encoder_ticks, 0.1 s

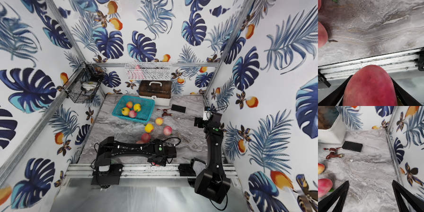R joints -21 57 48 -33 -13 -11, 299 -379 206, 75 -5 -66, -7 -100 -1, 93. L joints -84 110 89 -70 -2 -71, 44 -48 96, 1 4 -100, -23 -97 -4, 70. Camera -126 -63 895, 63 1 -78, 0 -100 0
1808,2698,2596,1675,1898,1923,93,1094,3304,3060,1250,2026,1245,70

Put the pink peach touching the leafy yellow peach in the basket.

1808,2698,2596,1675,1898,1923,93,1173,3177,3026,1235,1896,1299,30
